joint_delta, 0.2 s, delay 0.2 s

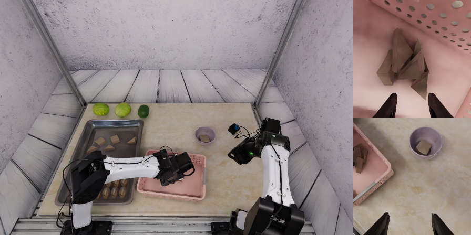R joints -19 70 64 -65 -29 -54, 266 -312 190, 43 37 -82, 64 -77 -1, 55. L joints -64 112 79 -45 -14 -84, 218 -46 50, 33 -9 -94, 32 -93 20, 39. Camera -166 -79 887, 67 2 -74, 1 -100 -2

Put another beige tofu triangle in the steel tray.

R500500500500500500501 L496503498524465482501
